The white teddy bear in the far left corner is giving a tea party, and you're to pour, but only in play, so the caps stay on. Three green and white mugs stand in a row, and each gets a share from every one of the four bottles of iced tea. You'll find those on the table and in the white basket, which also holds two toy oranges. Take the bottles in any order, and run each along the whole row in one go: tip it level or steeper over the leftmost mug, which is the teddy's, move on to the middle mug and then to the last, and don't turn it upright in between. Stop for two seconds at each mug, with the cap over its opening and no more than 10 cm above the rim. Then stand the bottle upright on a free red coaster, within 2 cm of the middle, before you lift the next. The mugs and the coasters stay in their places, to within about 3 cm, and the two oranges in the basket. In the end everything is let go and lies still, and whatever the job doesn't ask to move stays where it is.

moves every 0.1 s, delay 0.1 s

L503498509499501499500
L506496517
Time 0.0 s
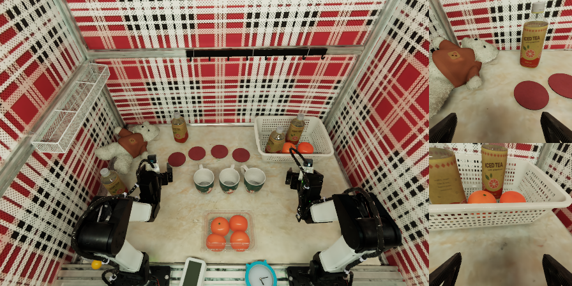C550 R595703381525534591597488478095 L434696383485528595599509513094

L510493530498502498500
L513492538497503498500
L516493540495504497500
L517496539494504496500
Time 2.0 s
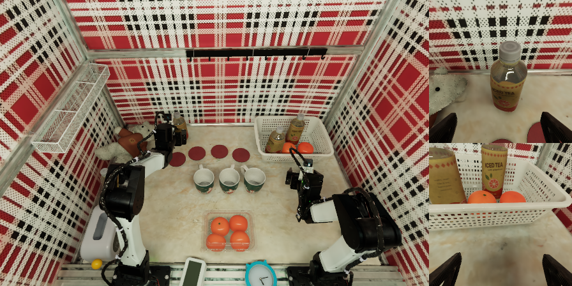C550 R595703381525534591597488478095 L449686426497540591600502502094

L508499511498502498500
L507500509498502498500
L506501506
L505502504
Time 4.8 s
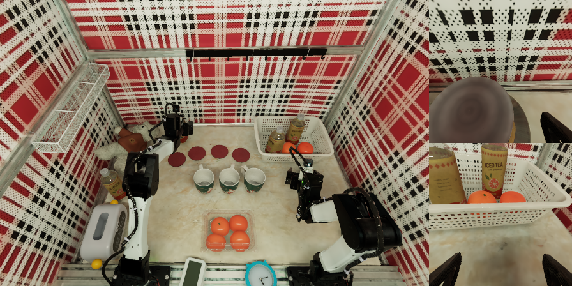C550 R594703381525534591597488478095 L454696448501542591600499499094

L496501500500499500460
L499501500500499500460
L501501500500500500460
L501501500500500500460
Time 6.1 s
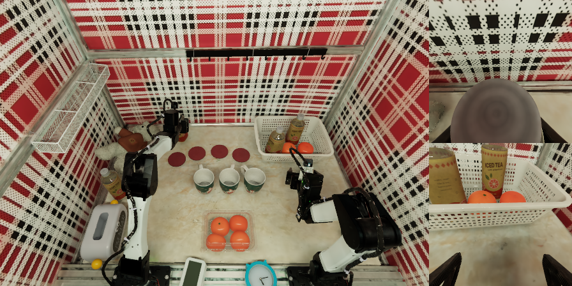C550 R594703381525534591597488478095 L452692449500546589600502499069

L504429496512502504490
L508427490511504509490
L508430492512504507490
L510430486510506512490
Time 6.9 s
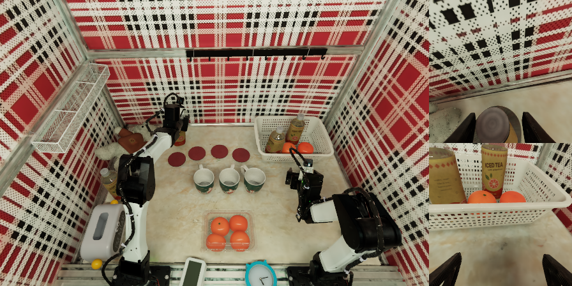C550 R594703381525534591597488478095 L457676441501544590596524487029

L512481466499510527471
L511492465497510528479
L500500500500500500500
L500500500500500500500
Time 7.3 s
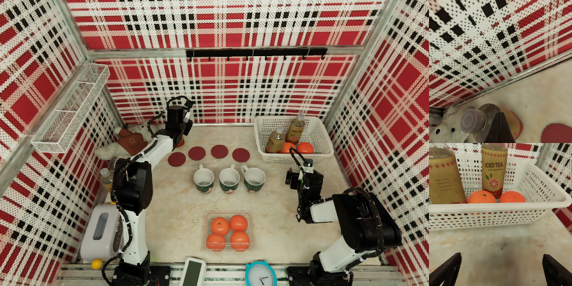C550 R594703381525534591597488478095 L462676433501547588587543476000

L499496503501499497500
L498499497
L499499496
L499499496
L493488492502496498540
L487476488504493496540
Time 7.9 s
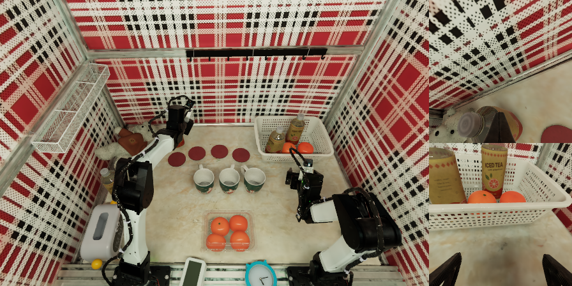C550 R594703381525534591597488478095 L461675435500546589588541478015

L482474484505490493540
L479467482508488490540
L476475481509485486540
L475486481509483483528
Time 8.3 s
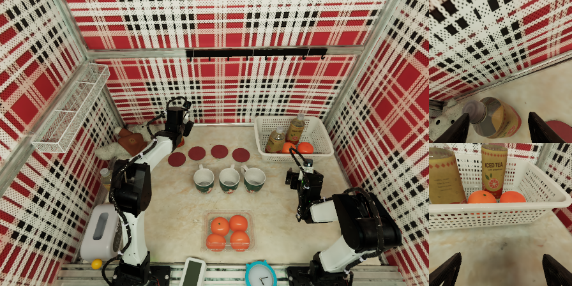C550 R594703381525534591597488478095 L458674431496545589592536486083

L478503481508481480512
L482511483507481479500
L487503488507485483500
L491496491509487485500
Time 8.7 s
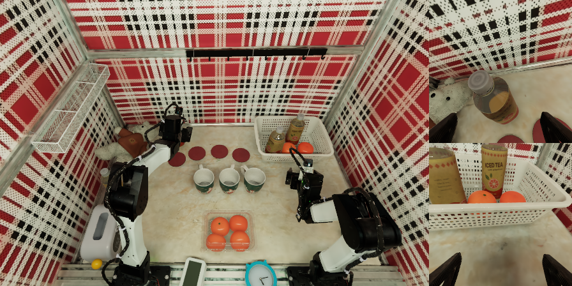C550 R594703381525534591597488478095 L453684425489548587598521501094

L494491493510488487500
L495495492508489488500
L496495492507490490500
L497491494507493492500
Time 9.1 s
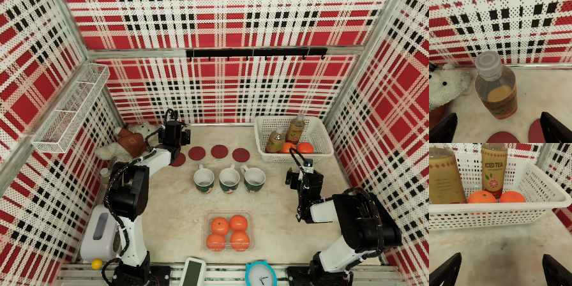C550 R594703381525534591597488478095 L451687424485546588599511511094

L499492493506494493500
L500493493505495494500
L500494493505495495500
L500495493505495495500
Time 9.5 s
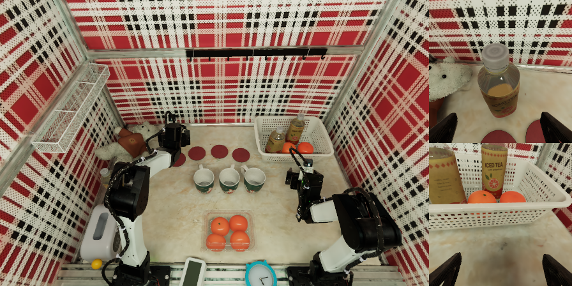C550 R594703381525534591597488478095 L450688423484545588599506515094

L500496493505495495500
L500495494504496496500
L500492495504497497500
L500491496504497498500
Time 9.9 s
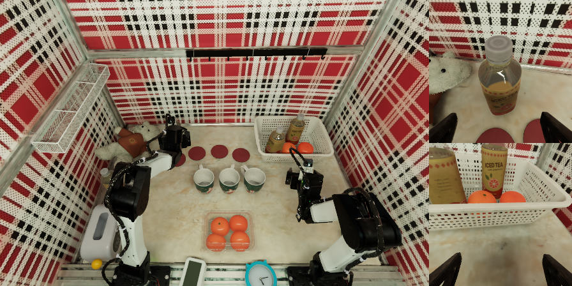C550 R594703381525534591597488478095 L450690422483544588598502519094

L500491496503498499500
L500492496503498499500
L500492496502498499500
L500492496
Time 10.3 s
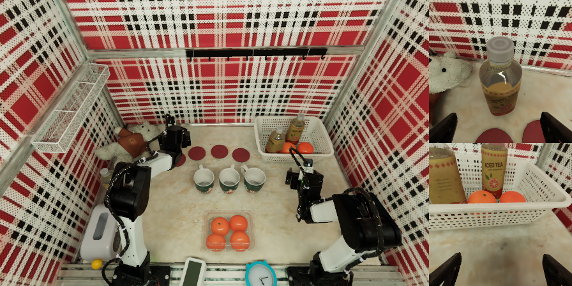C550 R594703381525534591597488478095 L450690422482544588598501520094

L500490497
L499491498
L499493499
L500497500
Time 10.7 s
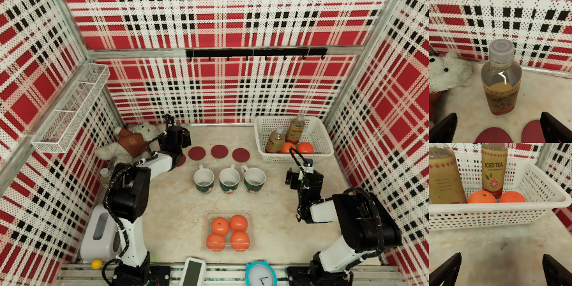C550 R594703381525534591597488478095 L450688421481542589598500521094

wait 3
L499505508
L498508515
L497512526
L497519535
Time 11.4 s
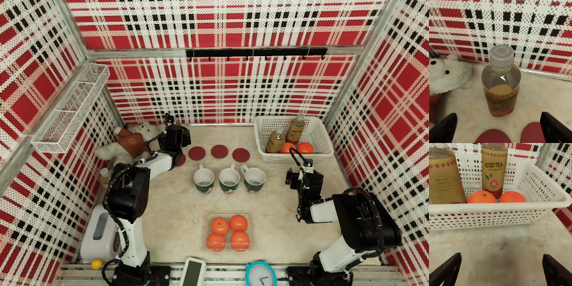C550 R594703381525534591597488478095 L451686423481541589598499521094

L496522528
L493524525
L493520523
L495517525
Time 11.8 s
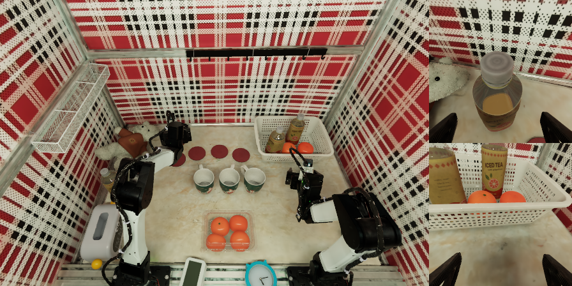C550 R594703381525534591597488478095 L450690430481541589598498522094

L494519522498502501500
L495521519498503502500
L495521516497503502500
L496519515498502501500
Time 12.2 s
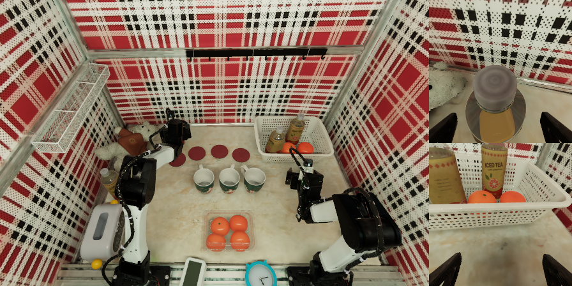C550 R594703381525534591597488478095 L449692436481541589598498522094

L497515513
L497515513
L496516513
L495517514498502501500
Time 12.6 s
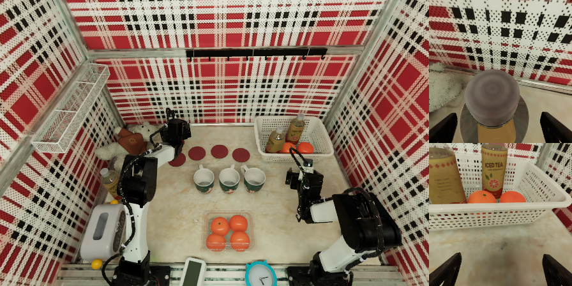C550 R594703381525534591597488478095 L449693438481540590598498522094

L495518512497502501500
L496516509497502502500
L497516506497501502500
L497516505497501502500
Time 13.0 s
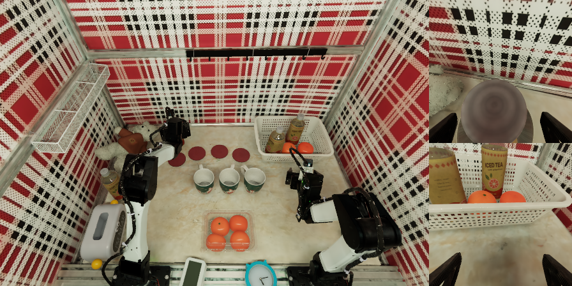C550 R594703381525534591597488478095 L448693440481540590598498522094

L498516505497502501500
L498516505497502501500
L498515504497501501500
L498510502498501501460
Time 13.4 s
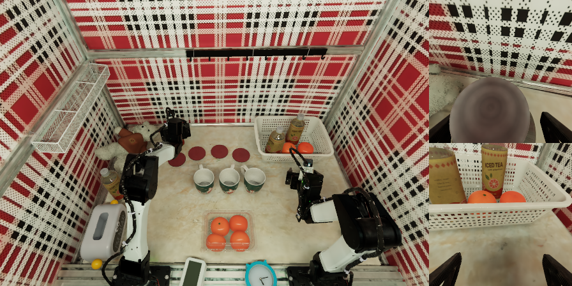C550 R594703381525534591597488478095 L448697441482541589598499521094

L499503501499501501460
L500498501500500500460
L500498500500500500460
L500498500500500500460
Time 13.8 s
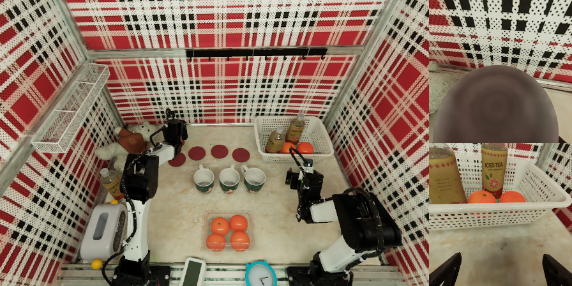C550 R594703381525534591597488478095 L447698441482542589598500520067

L500498500501500500460
hold
L500498500
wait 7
L500483502502500499490
L501467503504500499490
L501449503506500500490
L501432503508500500490
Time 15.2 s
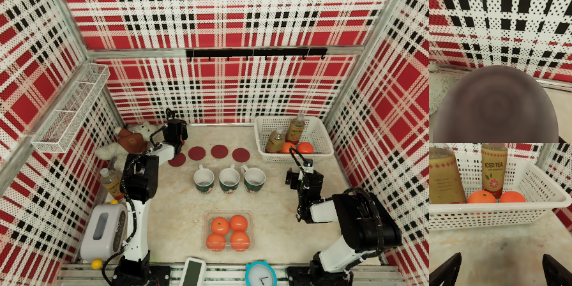C550 R594703381525534591597488478095 L447698441482543588598500520067

L504423499508501503490
L504426499509501502490
L506426496509502504490
L510436490507504509490
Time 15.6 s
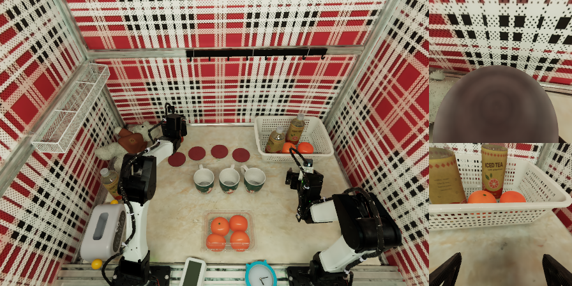C550 R594703381525534591597488478095 L447688441482542589598503518067

L514444482504506515490
L518450476503508519490
L519457471502510522490
L516465471501510524490
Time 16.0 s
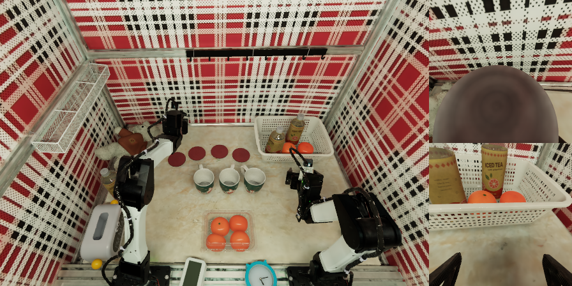C550 R594703381525534591597488478095 L452681436484541590598516510067

L512469472501509525490
L510469473502509526490
L510467474504509526490
L510465474505509525490
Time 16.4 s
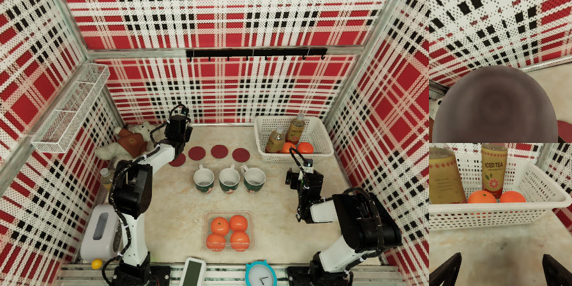C550 R594703381525534591597488478095 L456681427486543589592540496067

L510463475506509525490
L510464476506509525490
L509466476506509525490
L508468475506509524490
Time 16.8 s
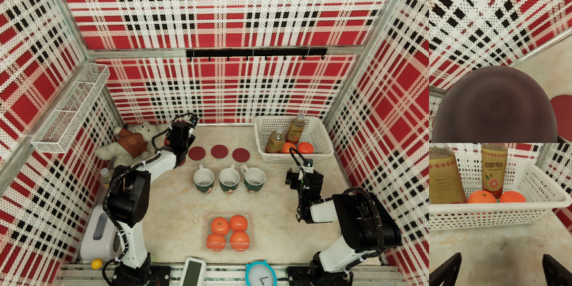C550 R594703381525534591597488478095 L460680418487542590575563482067

L507469475506509524490
L507470475506510524490
L508470476506510524490
L508471475506510524490
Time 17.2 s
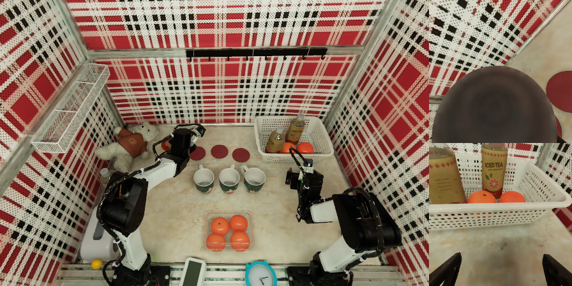C550 R594703381525534591597488478095 L463680410488541590555579471067

L509472475506509524490
L508473475506509524490
L507474475506509524490
L506477476505509523490
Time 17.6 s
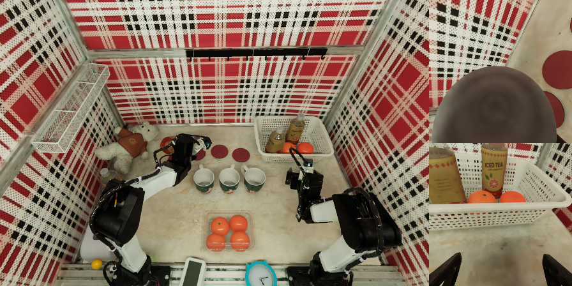C550 R594703381525534591597488478095 L466680401490540591529589464067

L505480477505508522490
L505483477504509522490
L505485476503509522490
L505486476503510523490
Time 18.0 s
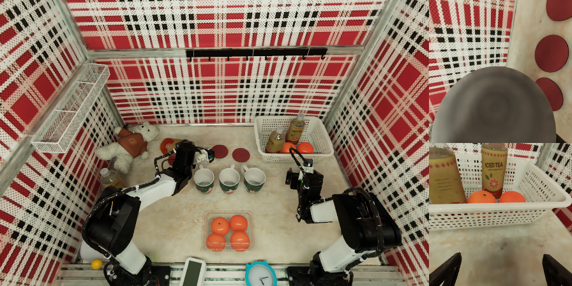C550 R594703381525534591597488478095 L468682394492540591503592460067

L505485477503509521490
L503484483504506516490
L502484486505505513490
L501485487504504512490
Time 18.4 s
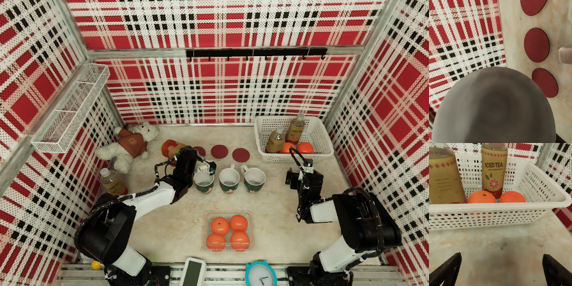C550 R594703381525534591597488478095 L470683388494541591481589459067

L501485487504504511490
L501484489505503509490
L500484492505502506490
L499485492505501505490
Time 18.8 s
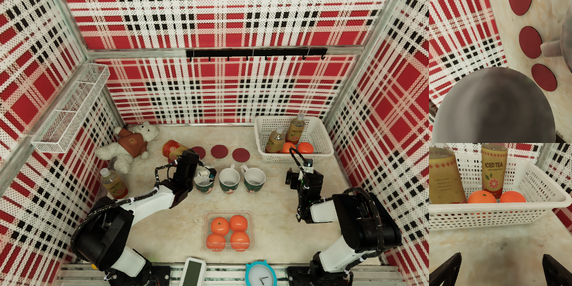C550 R594703381525534591597488478095 L471684384495541591468586460067

L500484492505501505490
L501483491505502506490
L500483492505502505490
L499483495505500502490
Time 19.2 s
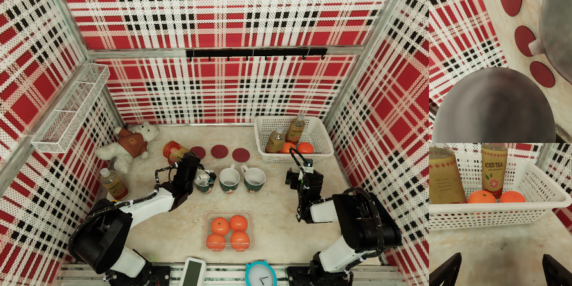C550 R594703381525534591597488478095 L472684382496541591461583461067

L498484497505499500490
L499484498505498499490
L499484498505498499490
L499484498505498498490
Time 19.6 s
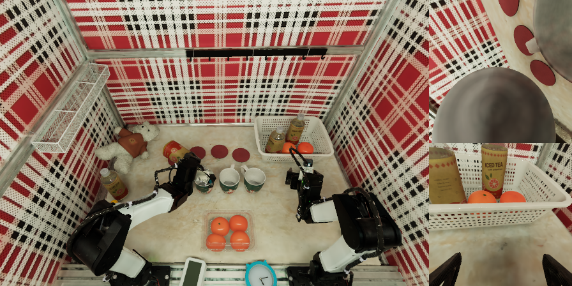C550 R594703381525534591597488478095 L472684382496541591459583461067

L498486499504498498490
L498490500503499499490
L499495500
hold
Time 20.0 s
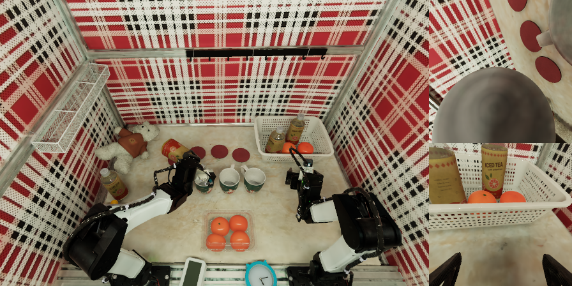C550 R594703381525534591597488478095 L471680381495537593461585464067

hold
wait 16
L510500500
L519498501
L530497502
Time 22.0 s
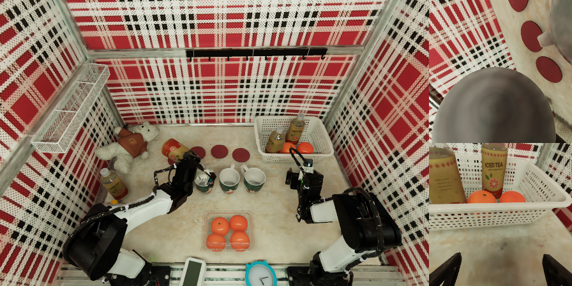C550 R594703381525534591597488478095 L473680381496537593460585465067

L535497505
L537500507499496499490
L536503505499495499490
L532506505498494500490
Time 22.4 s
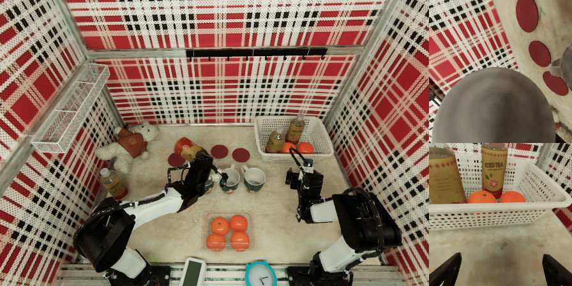C550 R594703381525534591597488478095 L488678381500536593460586468067

L530508505498494500490
L522508505499494501490
L517508504499494501490
L507508504499494502490
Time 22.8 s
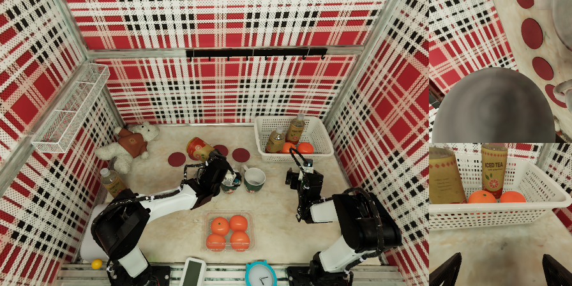C550 R594703381525534591597488478095 L498678381501536593461586467067

L501506504499494501490
L497505505499495501490
L496505504499495502490
L497505504499496502490
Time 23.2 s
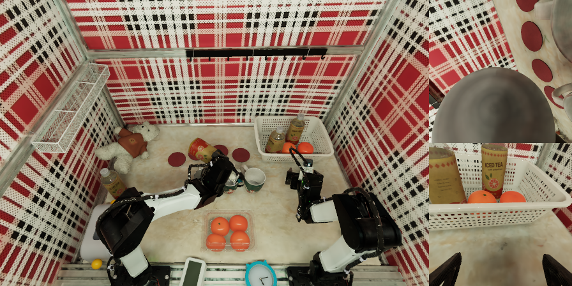C550 R594703381525534591597488478095 L499679381499536593461586467067

L497505505499496502490
L498505504499497501490
L498504502
L498502501
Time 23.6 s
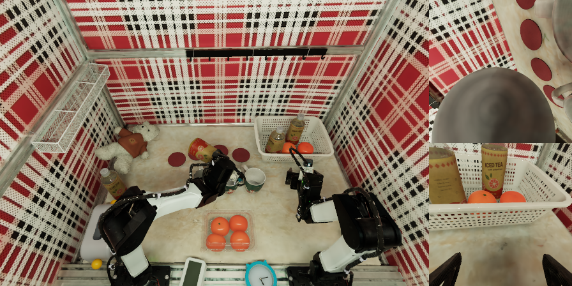C550 R594703381525534591597488478095 L499680381496536593461585465067

hold
hold
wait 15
L510499500
L519498500
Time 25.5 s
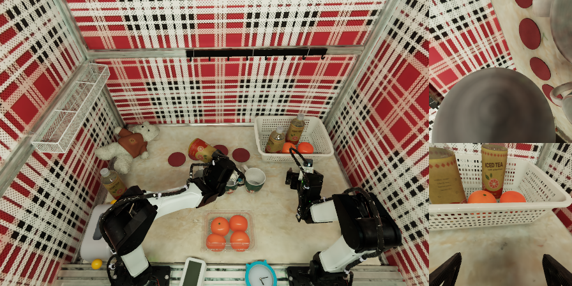C550 R594703381525534591597488478095 L499680382496537593461585465067

L529497501
L536498498
L536500498
L531502498
